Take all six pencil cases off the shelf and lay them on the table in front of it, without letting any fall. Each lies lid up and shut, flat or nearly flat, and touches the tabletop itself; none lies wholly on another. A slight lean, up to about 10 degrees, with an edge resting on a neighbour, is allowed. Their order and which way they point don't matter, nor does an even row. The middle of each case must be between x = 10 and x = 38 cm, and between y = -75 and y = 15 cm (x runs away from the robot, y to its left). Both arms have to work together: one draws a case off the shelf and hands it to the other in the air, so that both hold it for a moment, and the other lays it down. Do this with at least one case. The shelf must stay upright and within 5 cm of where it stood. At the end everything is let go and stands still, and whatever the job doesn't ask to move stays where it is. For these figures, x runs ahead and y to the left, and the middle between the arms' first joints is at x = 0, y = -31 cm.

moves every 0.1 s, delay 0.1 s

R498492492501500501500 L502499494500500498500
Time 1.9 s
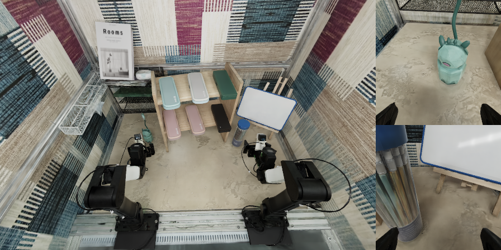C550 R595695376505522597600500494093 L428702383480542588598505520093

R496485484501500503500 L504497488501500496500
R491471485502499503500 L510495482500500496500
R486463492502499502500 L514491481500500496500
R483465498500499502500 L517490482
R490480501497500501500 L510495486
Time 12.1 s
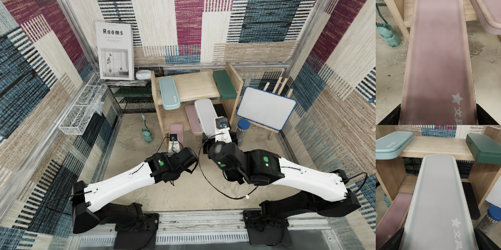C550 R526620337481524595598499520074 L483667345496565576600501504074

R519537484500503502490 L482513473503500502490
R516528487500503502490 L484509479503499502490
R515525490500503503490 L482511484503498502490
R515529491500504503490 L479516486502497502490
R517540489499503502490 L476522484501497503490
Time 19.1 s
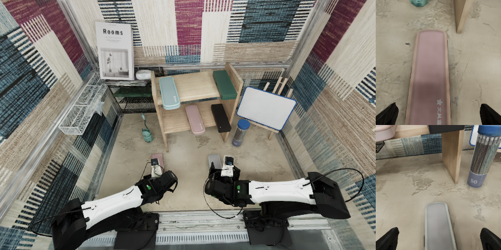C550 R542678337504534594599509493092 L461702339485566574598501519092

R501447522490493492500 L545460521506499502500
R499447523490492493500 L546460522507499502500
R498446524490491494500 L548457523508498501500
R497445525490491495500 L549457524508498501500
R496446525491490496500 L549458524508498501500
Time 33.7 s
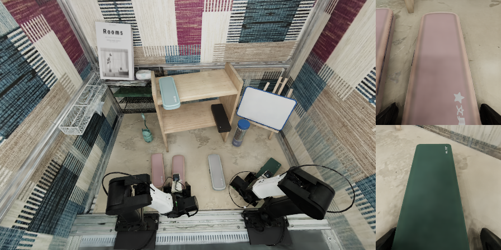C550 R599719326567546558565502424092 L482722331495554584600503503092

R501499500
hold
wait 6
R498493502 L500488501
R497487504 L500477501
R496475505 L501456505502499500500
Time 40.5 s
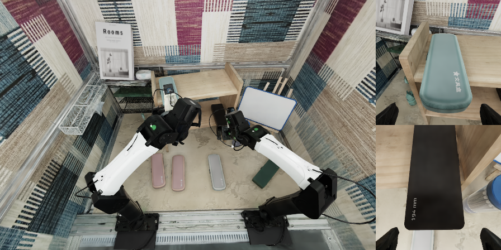C550 R551663374492569572600502509092 L480609370475528593597501526092

R495509522 L505513522497504501500
R495502515 L509514516497505502500
R496501513 L509514515496505502500
R496502511 L508513514497504502500
R496505512 L507513515497504502500
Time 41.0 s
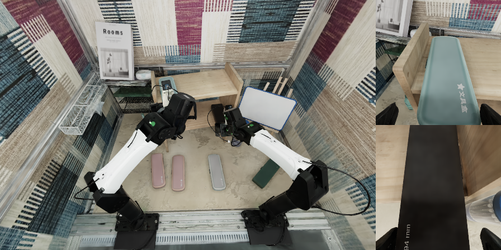C550 R550665381492569572600502509092 L478610376475528593597500526092

R496506511 L508514515497503502500
R497506510 L508516515496504503500
R497505510 L508516515496503503500
R498505509 L509517514496504503500
R498505506 L510518512495504503500
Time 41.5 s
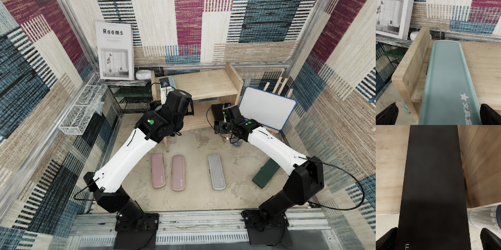C550 R550665385492569572600502509092 L477609378475527593597499526092

R498505503 L511518510495504503500
R498505502 L511517509495503503500
R498505502 L511517509496503503500
R498504502 L510516508496503503500
R499503501 L508513506497502502500
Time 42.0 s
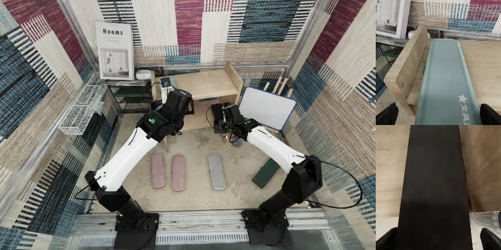C550 R549666386492569571599502510092 L478611380477528593597500524092

L505510504497501502500
L503506502
L500503501
hold
L498499499
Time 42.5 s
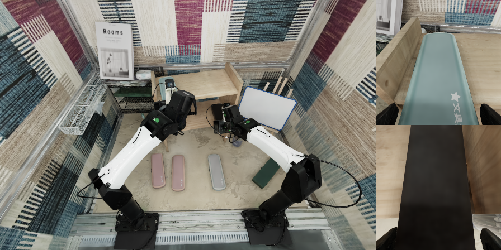C550 R549667386491570571599502510092 L480614382477530593597503523092

L499499498
L499499498
L499499499
L499498499
L499498499
L499498499
L499498499
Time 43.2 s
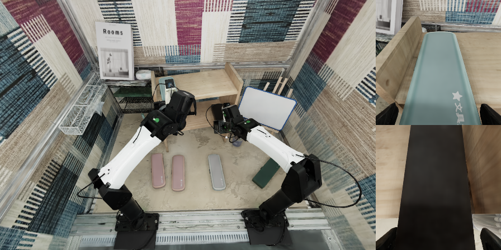C550 R549667386491570571599502510092 L480614381477531592597504523092

L500498499
R500499500500500499460 L500497499501500499460
R500499500500500499460 L499497499501500499460
R500499500500500500460 L499497499501500499460
R501500499500500499460 L499497499501500499460
R500499499500500499460 L500496499501500499460
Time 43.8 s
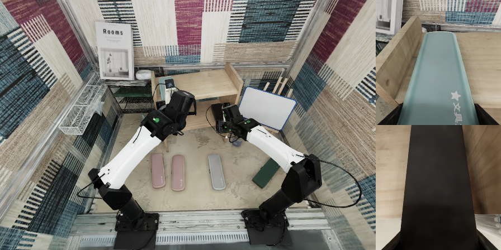C550 R549666386491570571599502510069 L480614381477531592597504523074

R501499499500500499460 L500496499501500499460
R502492488501501500490 L503490489502501500490
R503486476503501500490 L505484478504501500490
R506485462504501500490 L509483466505503500490
R507486451504500501490 L509482458506503499490
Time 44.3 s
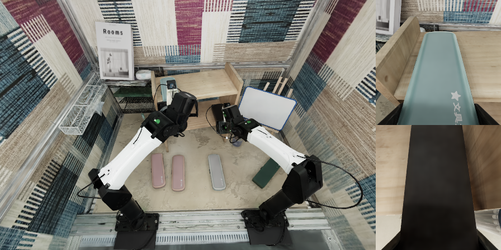C550 R549665384492569571599501511069 L482613379479530593598504520074

R508489449504501501490 L506485456506502499490
R508494464502502501490 L501493469504499501490
R509502465502503500490 L504502472503500502490
R510508462501504500490 L507508470502501503490
R511512453501503500490 L511510463503503503490
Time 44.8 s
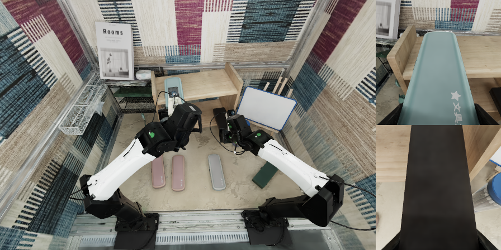C550 R550661368489566574599501513069 L487608364486524596599501514074

R511505464502504501490 L507504470503502501490
R515510469502506501490 L504506472504501501490
R518519471501508500490 L505509471505501501490
R519530465499507499490 L509514465505503501490
R517522474500507500490 L507510473504502501490
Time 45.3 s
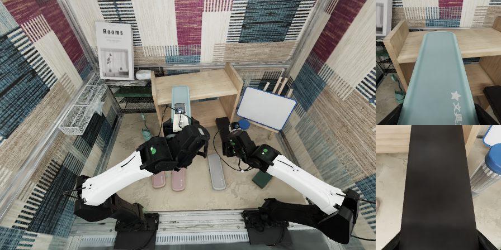C550 R553667352490566575599501512069 L494612348496521598600503503074

R518523479500508500490 L505514478504501500490
R519528482499509500490 L504520480503501500490
R521538478498510500490 L508528476503502501490
R517530483499508500490 L507520481503502499490
R517529485500509501490 L505524487501501499490
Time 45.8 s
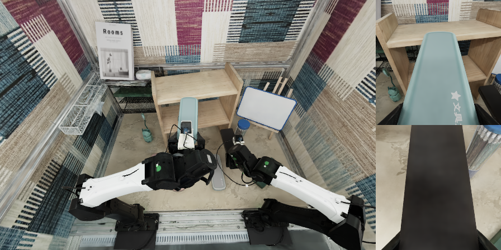C550 R557677344495568573600500506069 L499619340503519598600503496074

R518531487501510501490 L503529491500500499490
R521538484500510501490 L504535490499501499490
R517530488501509501490 L505528491
R516528490502509502490 L506530493499501498490
R515530491503509502490 L506532494499500497490
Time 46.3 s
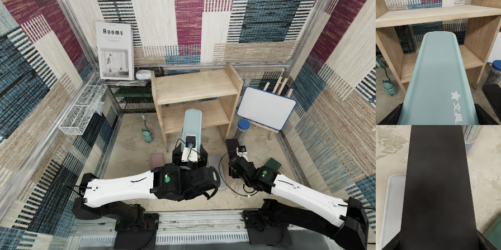C550 R563690337502571571600500498069 L502631335506521598600504493074

R518538489503510502490 L507541493498501498490
R516530491503509501490 L507532494
R514529493503509502490 L508533494497501498490
R513530495504508503490 L508535494497501497490
R516539493503509502490 L510544493497501499490
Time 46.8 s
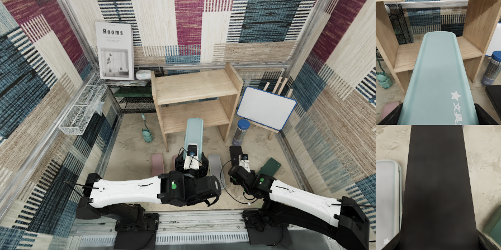C550 R567702333507571570600500491069 L503642334507523597600503492074

R513531494503507501490 L509539494497501501490
R508525497504506501490 L510539494
R505520501505505502490 L509541494498501499490
R506524500504504501490 L509549493497501500490
R507517500503504501490 L508538495
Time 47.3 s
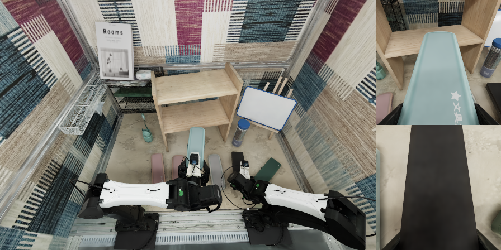C550 R570716330510572569599500486069 L505659331508527596600503491074

R505510501504503501490 L508537495
R504505502504503502490 L507539495499501499490
R506508500503503500490 L507549494
R509508498502503499490 L505538495
R509507497502503498525 L506537495499501500490
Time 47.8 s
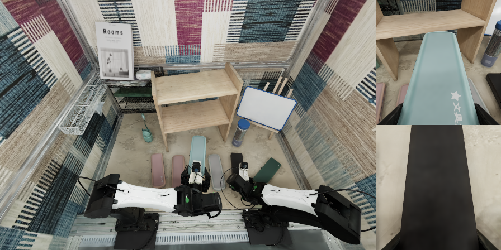C550 R569718331509571570599502485069 L508674330508529595599504490074

R509505498502503498525 L506538496
R510505498502503498522 L505548495499501500490
R510505496501502498500 L503539496
R510505496 L503537496
R511505495500502497500 L503537497
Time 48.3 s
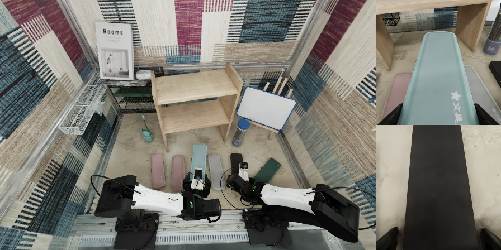C550 R569718332509570571599503484092 L509686329510530595599503489074

R511505495500502497500 L501534497
R509491495 L499525498
R505477496 L499510498
R498463499498501499500 L499505498
R492457502495501499500 L497506498
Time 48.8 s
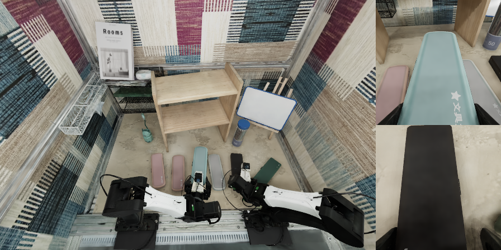C550 R570715331510569571598504483092 L510693328510530595599501489074

R492458501493500497500 L496506498
R498475497492500496500 L496507499500500503490
R493481497490499496500 L496507499500500504490
R486482499488499497500 L496506500500500503490
R475473504488498499500 L497504500
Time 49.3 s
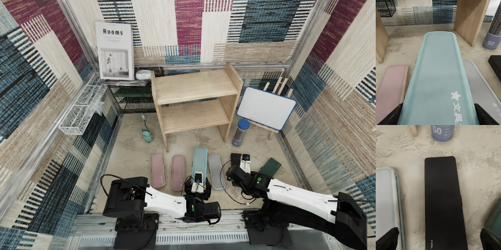C550 R566700334511571570598503481092 L510694328510530595599501489074

R480479503490499501500 L497502500
R480481502490499501500
R478483502488499500500
R471478506487498501500
R477483504490499502500
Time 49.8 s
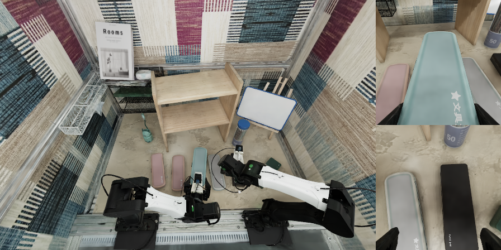C550 R555688339511578562598501482092 L509695328510530595599502489074

R478484503489499501500
R476486503488499500500
R468480507487499501500
R477486504489499501500
R476490501489499501500
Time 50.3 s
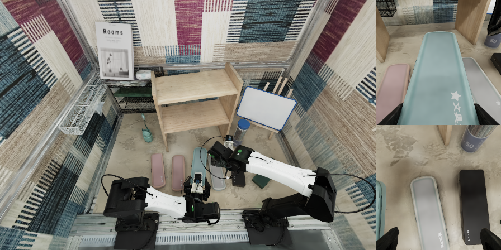C550 R543679344508582556598503483092 L509695328510530595599502489074

R474493500487499500500
R464490504486498500500
R473493502489499501500
R473501497489499500500
R473506493489498500500
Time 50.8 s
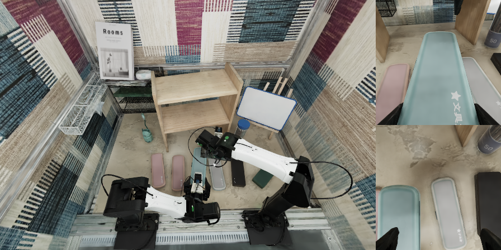C550 R533675348507587549598502482092 L509695328510530595599502489074

R466508495488498500500
R467508495489498500500
R475509493491499500500
R482510491492499500500
R487511490493499500500
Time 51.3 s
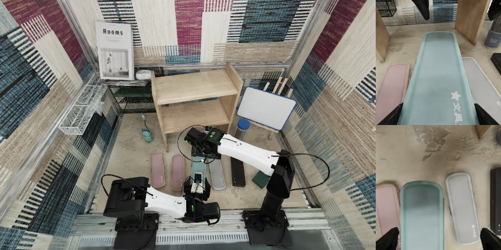C550 R522677350506590543599501484092 L509695328510530595599502489074

R488510492493499500500
R487509493494499501500
R487508493494499501500
R488508493494499501500
R487508493495499501500
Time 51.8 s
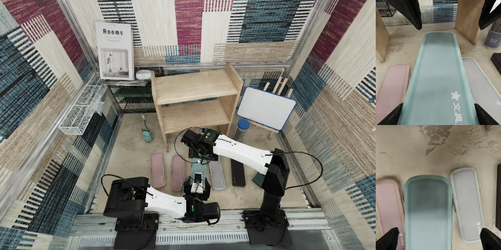C550 R518680349506592539599501484092 L509695328510530595599502489074

R489507494495499500500
R491506494495499500500
R494504495496499500500
R496503494496499500500
R497503494496499500500
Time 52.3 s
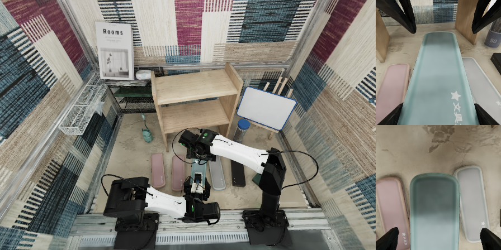C550 R516681349505592539599501484092 L509695328510530595599502489074

R497503494496499500500
R497503495497499500500
R498503496
R499502498
hold
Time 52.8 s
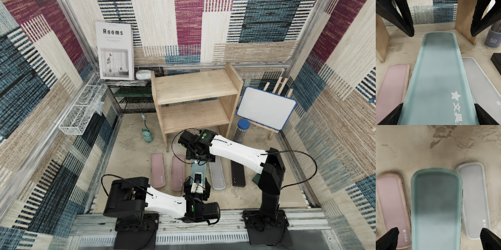C550 R516682347505593536599501485092 L509695328510530595599502489074

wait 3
R500508502500502500500
R499515504
R499518504500503500500
R501521503
R502520503
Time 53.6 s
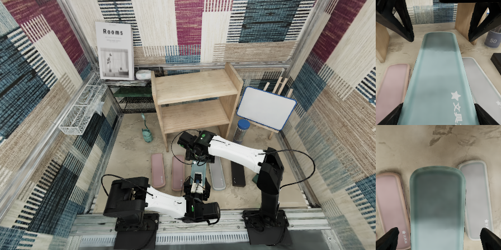C550 R515685347506593535599500484092 L509695328510530595599502489074

R502517503
R501515503
R501515503
R501516503
R502516503
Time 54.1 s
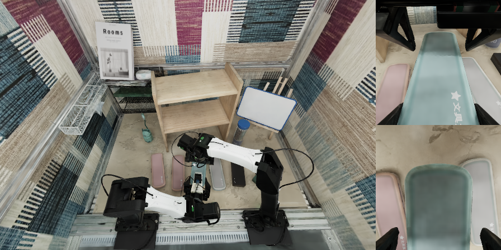C550 R515689347506593535599500484092 L509695328510530595599502489074

R502513502
R503510502
R503507501
R503506501
R504506501
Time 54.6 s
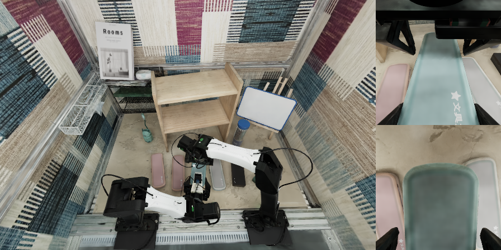C550 R514691348505593535599501484092 L509695328510530595599502489074

R504506501
R503505501
R502503501
hold
hold
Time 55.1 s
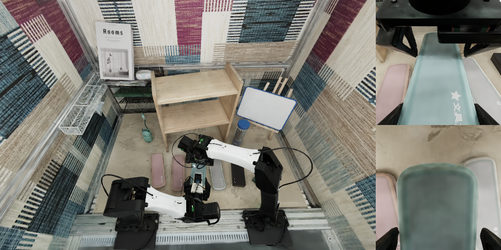C550 R515693348506593535599500483092 L509695328510530595599502489074

hold
hold
R501500500500500500460
R501500500500500500460
R501500500500500500460
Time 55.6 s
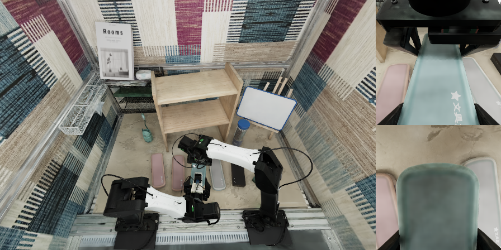C550 R515693348505593535599501483074 L509695328510530595599502489074

R501499500500500499460
R501499500500500499460
R501499500500500500460
hold
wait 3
L500499500500500500519
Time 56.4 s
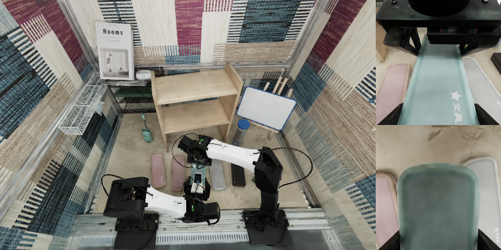C550 R515693348505593535599501483074 L509695328510530595599502489074

L500499500500500500519
L500499500500500500518
hold
L500499488
L499497476500502501500
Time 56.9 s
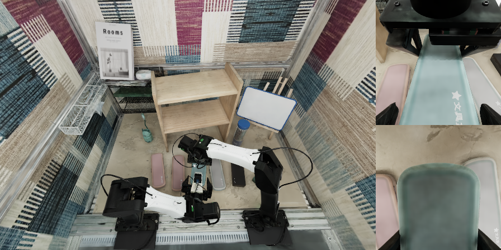C550 R515693348506593535599500483074 L509695328510530595599502489092

R497513501500497500490 L498493464500504500500
R494526503500494500490 L493494461500505500500
R491539504500491500490 L488497470501504501500
R487544507501489501490 L486499480501502502500
R484547509501488502490 L487498486501502501500
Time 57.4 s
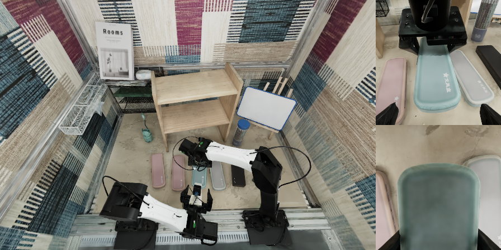C550 R516700348506594535599498488074 L509692314519530593598501480092

R485533508501490503490 L491498491
R485530508501492504490 L495498495
R486529507501494504490 L496499499
R489527505501495503490 L498499500
R492524503500496502490
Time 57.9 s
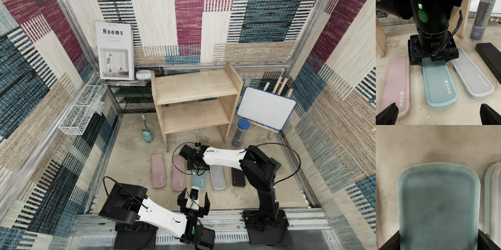C550 R514715350503593536600498497074 L507692311520530593598502479092

R492513503500497502520
R492507503500498503520
R493504502500499502518
R496504501
R497492499 L501492500
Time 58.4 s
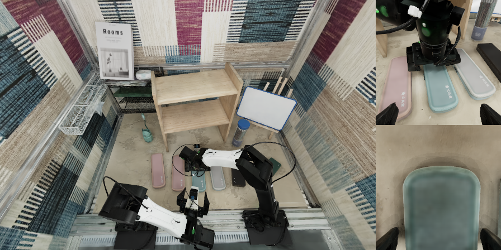C550 R513718350501593537600500499092 L506692311519530594598502479092

R497480497 L502486500
R497460494 L501475500
R496441492 L500467500
R497447494 L499475500
R497461494 L498487501
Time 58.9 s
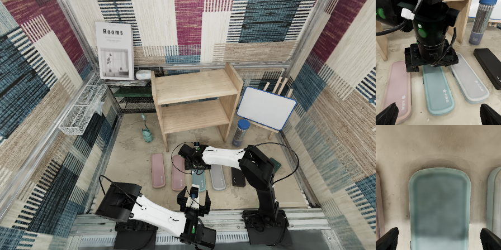C550 R512707350501593536600500499092 L507683311520529593598499479092

R501481493 L496498501500500503500
R502492494 L497501500
R499492495
R497492497
R496492498
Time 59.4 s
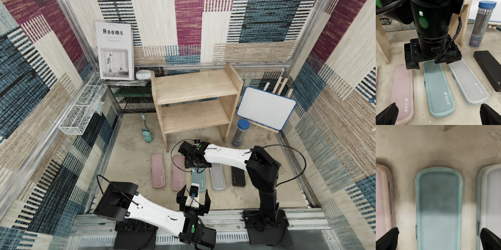C550 R513705349502594535600498499092 L506682311520529594598502479092

R496492500
R496492501
R497494501
R498496501
hold
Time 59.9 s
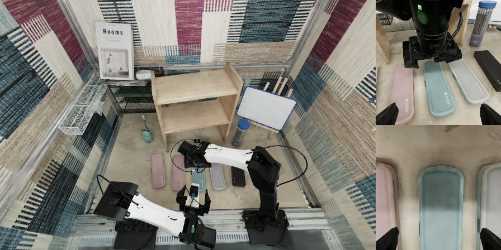C550 R512703349500593536600500499092 L506682311520529594598502479092

hold
hold
hold
hold
hold
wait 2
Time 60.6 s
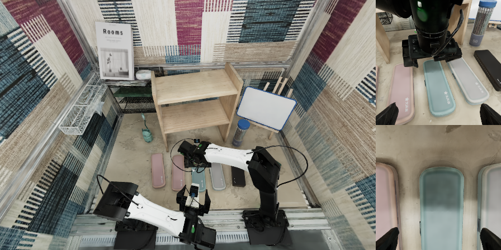C550 R512702349500593536600500499092 L506682311519530593598502479092

hold
hold
hold
hold
hold
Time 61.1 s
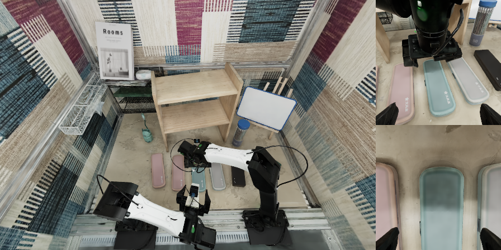C550 R512702349500593536600500499092 L506682311519530593598502479092

done
